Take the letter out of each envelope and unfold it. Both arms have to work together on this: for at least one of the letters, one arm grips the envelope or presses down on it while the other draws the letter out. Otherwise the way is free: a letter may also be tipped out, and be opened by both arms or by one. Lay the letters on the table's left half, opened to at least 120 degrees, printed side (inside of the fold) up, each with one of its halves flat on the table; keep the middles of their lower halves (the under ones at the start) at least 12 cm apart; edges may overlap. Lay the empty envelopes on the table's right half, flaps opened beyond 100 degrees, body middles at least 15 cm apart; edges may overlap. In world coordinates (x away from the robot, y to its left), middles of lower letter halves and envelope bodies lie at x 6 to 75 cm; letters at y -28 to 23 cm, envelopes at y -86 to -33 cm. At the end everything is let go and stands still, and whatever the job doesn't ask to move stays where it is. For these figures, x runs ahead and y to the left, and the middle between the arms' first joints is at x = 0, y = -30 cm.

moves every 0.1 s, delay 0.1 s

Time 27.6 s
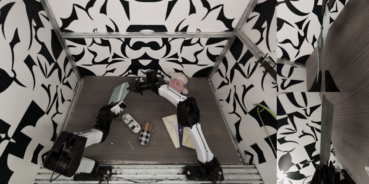C551 R484683407405532500530591472001 L462687383509526596553580473005

R499507496499499498500 L494495498501508530496
R499507496 L496495499501508530496
R499505497499500498500 L497493500502508529496
R499506497 L498493500502508529496
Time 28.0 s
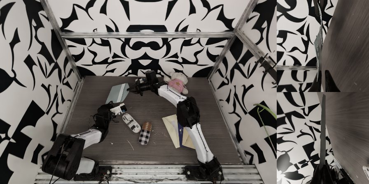C551 R484685406405533499532591473001 L460686383508526596527592472005

R499508496498500497500 L499493500501508529496
R499507496 L499494499501506521496
R499505497 L499495499500504513496
R498504498 L500497498500502507496
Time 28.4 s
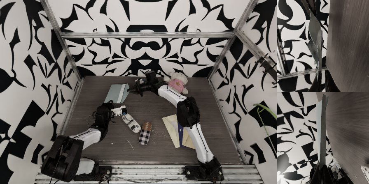C551 R484686406406534499533591473001 L459685383508526596502596473005

R498503498 L500498498500501503496
R498502498 L499497498
R498502498 L499497498
R498502499 L500498499
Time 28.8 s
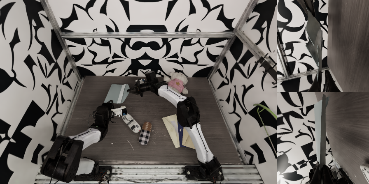C551 R484686405406534499533590472001 L459685383509527596497596473005

L500498499
hold
hold
hold
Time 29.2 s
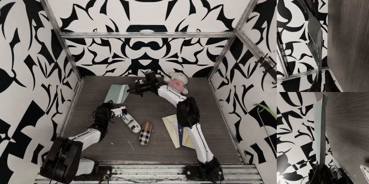C551 R484686405406535498534590472000 L459685383509527596497596473005

hold
R502501500500500500514
R504500501500500501511
R518494501500500501507
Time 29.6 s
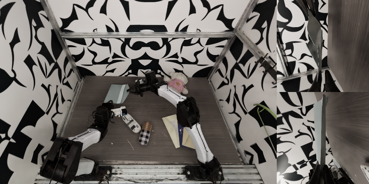C551 R484686405406535498534590472008 L459684383509527596497596473005

R531487501
R529487500
R535480503503500503500
R537480502504499504500
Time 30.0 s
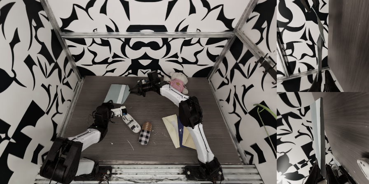C551 R490685405407536499534589469012 L459684383509527596497596473005

R535495496503500509500
R531505494504501513500
R519514492505502517500
R507512496507502520500
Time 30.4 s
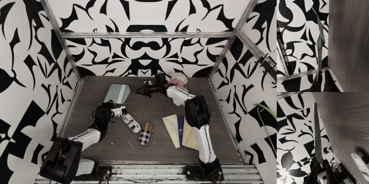C551 R500688403405531501529589466012 L459684383509526596497596474005

R495501500510503522500
R488495502512503523500
R480496503510502519500
R474502500506501514500
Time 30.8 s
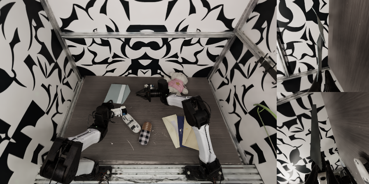C551 R499690403401514506511594469012 L459684383509526596497596474005

R470501501504501510500
R468495505504502509500
R470493509504503507500
R473497509503503504500
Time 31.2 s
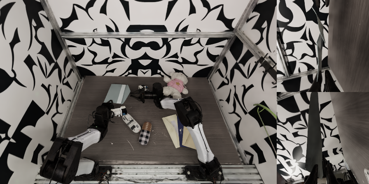C551 R488690402400505505503596471011 L459684383509526596498596474005

R477503508502503502500
R479508508500503501500
R480513507499503500500
R481516507498503499500
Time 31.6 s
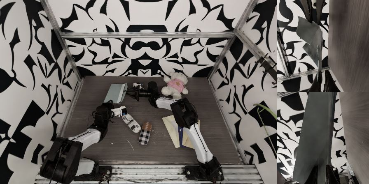C551 R479686403400500506499597475011 L459684383509526596498596474005

R483518506498503498500
R485518506498502498500
R486519504498502498500 L502501500
R486521502 L505502500499503500496
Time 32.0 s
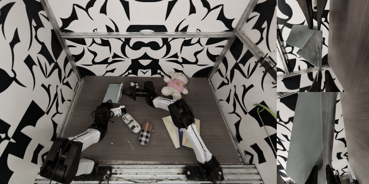C551 R474686405400501506499597475011 L457684383505526596498597474005

R489522500 L507502499499504500496
R492523499 L509502499499505500496
R493522497 L509502499499505500496
R493520496 L509502499499505500496
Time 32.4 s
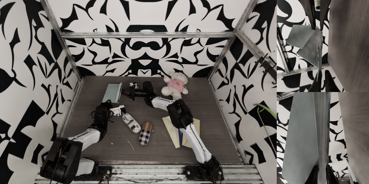C551 R472688406400501508499596474011 L456684383504526596499597474005

R494518496 L509501499499505500496
R494518496 L508501499499505500496
R496518496 L508501499499505500496
R498518496 L508501499499505500496
R501516496 L508500500500504500496
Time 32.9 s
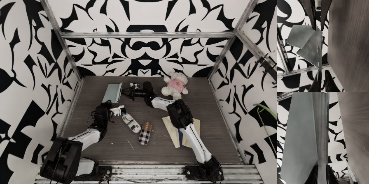C551 R472689406400502508500596473011 L457684383506526596498597474005

R504509496 L502503499
R507503497 L496503500
R509500497503500502500 L496501500
R508497498503500502500 L495499501
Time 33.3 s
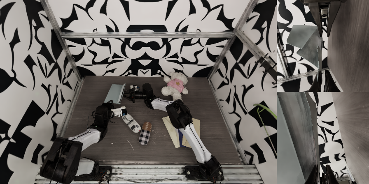C551 R473694404400504508501596470011 L460685382510528596497596473005

R507494499503500502500 L494497502501497500496
R506492500503500502500 L494495502502497499496
R506492500503500502500 L494496502502497499496
R506492500503500502500 L494496502502497499496
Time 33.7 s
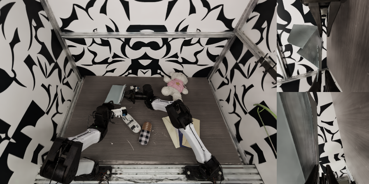C551 R473695404400504508501596471011 L460685382511529595496596472005

R506492500503500502500 L494496502502497500496
R506492501 L494496502502497500496
R505492501 L493496502502496500496
R503493501 L493496502502496500496
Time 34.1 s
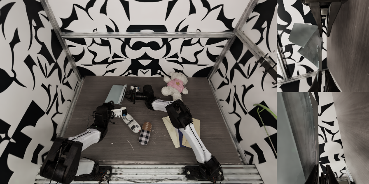C551 R474695404400502508500596472011 L461685382512528595496596472005

R501494500 L493497502501496500496
R501496500 L494498501501496500496
R501498500 L495500501
L495500501
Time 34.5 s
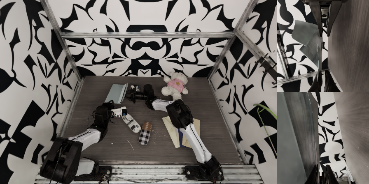C551 R474693404400502509499596473011 L461684383512527596497596473005

L496501500
L498501500
L498501500
hold
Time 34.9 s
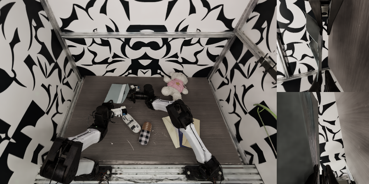C551 R474692404400501508499596474011 L460684383510526596497596474005

hold
hold
hold
hold
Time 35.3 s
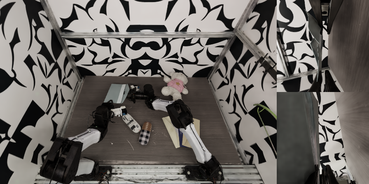C551 R474692404400501508499596474011 L459684383509526596498596474005

R500496501500501499489
R500491501500501499489
R500493500
R500495500
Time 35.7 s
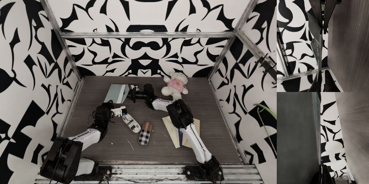C551 R474691404400502508500596473001 L459684383509526596498596474005

R500497500
R500497500
R500497500
R500497500
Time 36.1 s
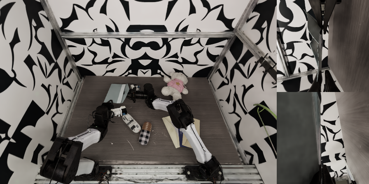C551 R474691404400502508500596474001 L459684383509526596498597474005

R500498501
R499498501
R499498500
R499498500
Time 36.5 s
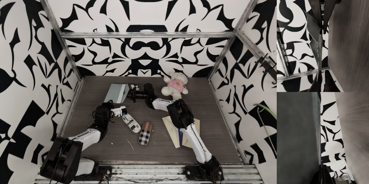C551 R474691404400502508500596474001 L459684383509526596498597474005

R500498500
R500498500
R500498500
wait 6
L500502500
hold
hold
hold
hold
hold
R505499500 L498502500
R510499500 L495502500
R518499498 L488501501
R525498499 L481500502
R532497500 L470500502
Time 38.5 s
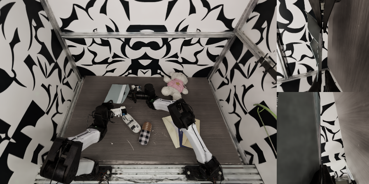C551 R476691403400504509501596472001 L458684383511527596498596473005

R536496501502499502500 L467499502
R527498502505499499500 L470498501
R517501502508498496500 L475498500
R503516502513496490500 L483494500501505499496
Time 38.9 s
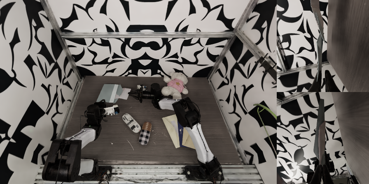C551 R486689404401504510501596472001 L445685384505528596498596472005

R497534502516496485500 L487490501502505499496
R491549504517496481500 L488485501502505499496
R489557505518496479500 L489479503504505499496
R487563504513496478500 L494479504504504499496
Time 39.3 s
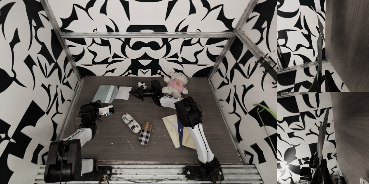C551 R487690406401512509511599487001 L438685384505530595498595470005

R487573500507497476500 L500483503504504499496
R492571497501497480500 L504488502503504499496
R493569495497498481500 L503489501503503499496
R494563496496498483500 L502488502504502500496
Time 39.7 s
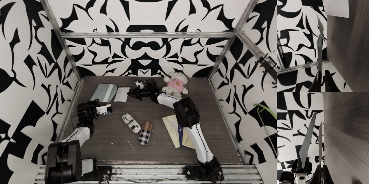C551 R484697407404527510527596498001 L437683384507530595498595470005

R493558497497499484500 L502487502504502500496
R494551495497498487500 L501487503504502500496
R495550494497498488500 L501487503504502499496
R496549495497498489500 L501488502504501499496
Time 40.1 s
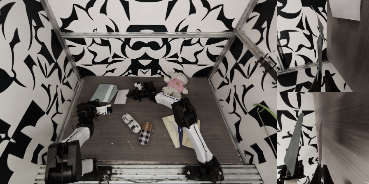C551 R482703408407537510536593497001 L437683384508530595497595470005

R496549495497498489500 L501492501503501500496
R495548495497498489500 L501496501
R494547494497498489500 L501497501
R495547493496498489500 L500498501
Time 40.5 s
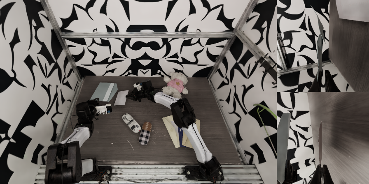C551 R481706408410542510542591497001 L437681385509528596497596472005

R496545493496498490500
R498543493496497492500
R500541493497497493500
R500539493497497494500
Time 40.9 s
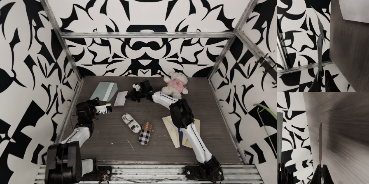C551 R480708408412546510546589496001 L437680385509527596497596473005

R500538494497498495500
R499537494498498496500
R499533494498498496500
R499524495498498497500 L500502500
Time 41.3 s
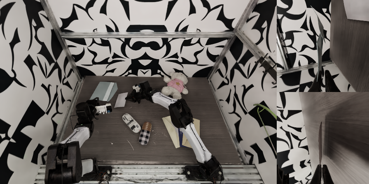C551 R480713408413549509548587495001 L437680385509527596497596474005

R500511497
hold
hold
hold
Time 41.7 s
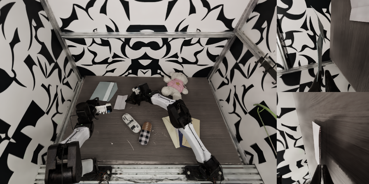C551 R480718406414551507550586495001 L437680385509527596497596474005

hold
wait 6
R512490499500500500540 L501501498500499498496
R524481499500500500540 L502502497
R528477498500500500540 L501503496
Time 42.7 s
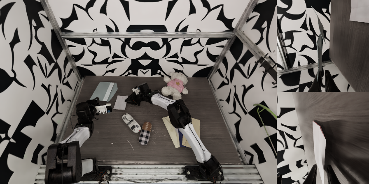C551 R480718406414551506551586495027 L437680385509527596498596473005

R528462498501501504521 L501504494499498497496
R525451497502500509513 L502506492499498497496
R518451495503499510500 L502506492499499497496
R510443496503499513500 L502504491500499497496
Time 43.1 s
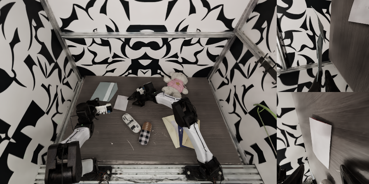C551 R489714403414551506551586492059 L438681384510527596500596473005

R505437497502499514500 L502502491500498497496
R504443496500500512500 L502501492500498497496
R499441498495500511500 L502502492500498497496
R496444498490500509500 L502504492500498497496
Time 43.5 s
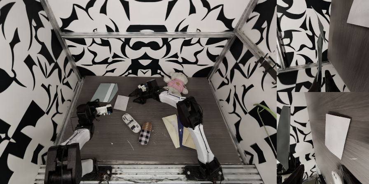C551 R490701402410544506543590493059 L439681383510527596503596473005

R494448499488500508500 L502505491500498497496
R492452499488500507500 L502503492
R492461496489500505500 L501501494501499498496
R492470495489500504500 L501500495
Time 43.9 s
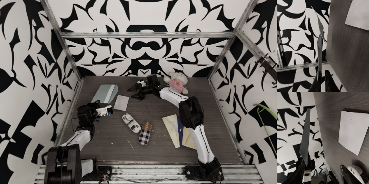C551 R488689403408538503538591485059 L439683381510527596506596472005

R493477495490500503500 L501501495
R492482495491500502500 L501501494500499498496
R492485494492499502500 L501501494
R492489495492499502500 L501501495
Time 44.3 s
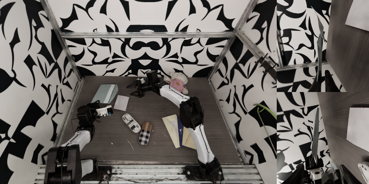C551 R486682404407537502535591479059 L439682381510527596507596473005

R493493495492499502500 L501503495
R493496496492499501500 L501504494
R494499496493499501500 L501504494
R495501496494499501500 L501502496
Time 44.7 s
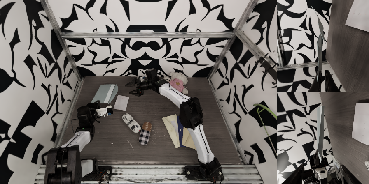C551 R485678403407536501534591476059 L439683380510527596508596473005

R496503496495499501500
R497503497496499501500
R497502497496499501500
R497502497497498501500
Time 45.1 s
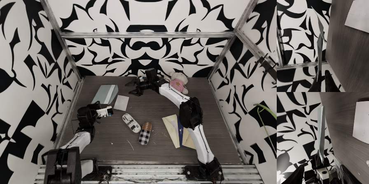C551 R484678403407536501534590474059 L440683380510527596508596473005

R497502497497498501500
R498501498
hold
hold
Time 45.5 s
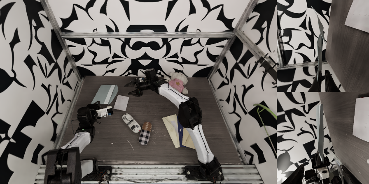C551 R484679402406535498534590472059 L440683380509527596508596473005

hold
L513497500
L525494499
L521495499
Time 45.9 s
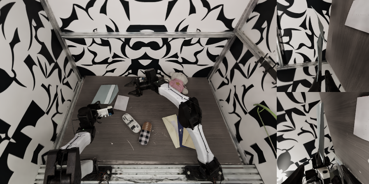C551 R484678402406535498534590472059 L442682380510526596507596473005

L517496500
L511498501498495500496
L516496501498496500496
L510494502500497500496
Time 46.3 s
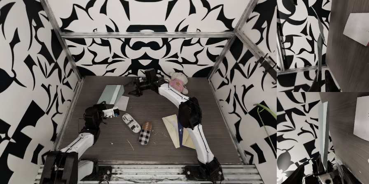C551 R484678402406535498534590472059 L451682379512527596507596472005

L505491504501496500496
L504489505501496500496
L506488505501497500496
L507487506
